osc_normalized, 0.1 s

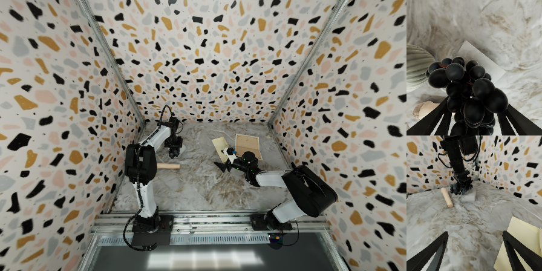R 321 -54 133, 52 83 -22, 85 -53 -1, 93. L 434 243 93, 20 4 -98, 0 -100 -4, 68. Camera -53 60 794, 64 -2 -77, -1 -100 1

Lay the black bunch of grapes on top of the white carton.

[0.000, 0.000, 0.000, 0.000, 0.000, 0.000, -1.00, 0.020, 0.010, -0.012, 0.005, -0.001, -0.004, -0.34]
